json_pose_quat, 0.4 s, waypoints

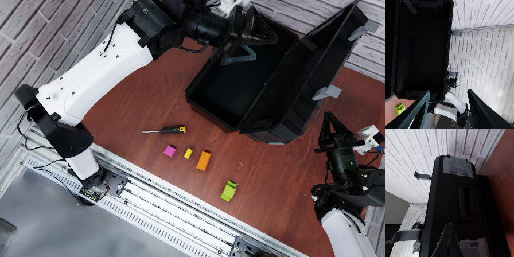R 434 -245 227, 83 56 -2, -2 0 -100, 0. L 441 -6 362, 26 -92 -30, 5 -30 95, 65. Camera 143 3 754, 20 10 -97, 44 -90 -1
{"right": {"position": [0.434, -0.245, 0.227], "rotation": [0.620, -0.628, 0.338, -0.328], "gripper": 0.000}, "left": {"position": [0.441, -0.006, 0.362], "rotation": [0.583, 0.801, 0.101, 0.091], "gripper": 0.065}}

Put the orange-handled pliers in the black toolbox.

{"left": {"position": [0.384, 0.138, 0.281], "rotation": [0.425, 0.901, 0.013, 0.089]}}
